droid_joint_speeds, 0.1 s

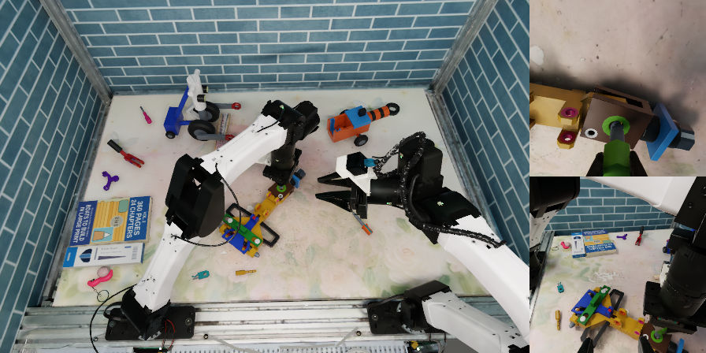R joints 17 58 41 -13 -56 -29, 220 -87 245, 21 94 -27, 98 -20 6, 32. L joints -43 137 128 -81 1 -107, 339 -14 79, 0 -1 -100, 90 -44 0, 18. Camera -100 31 833, 51 0 -86, -2 -100 -1

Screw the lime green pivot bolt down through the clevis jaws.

[0.00, 0.00, 0.00, 0.00, 0.00, 0.00, 0.65, 0.01, -0.01, -0.01, 0.01, 0.00, 0.01, 0.94]
